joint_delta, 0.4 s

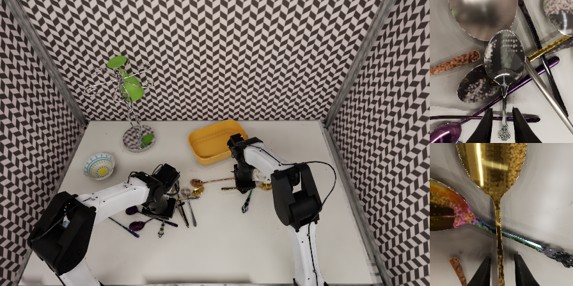R joints 22 127 98 -62 0 107, 387 -148 14, -2 -1 -100, -100 -9 2, 28. L joints -32 101 62 -46 -2 -23, 276 141 24, 8 -2 -100, -15 -99 0, 23. Camera -88 -41 889, 62 0 -78, 0 -100 0

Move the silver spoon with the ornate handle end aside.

R501507498511504490500 L496498484511500494499
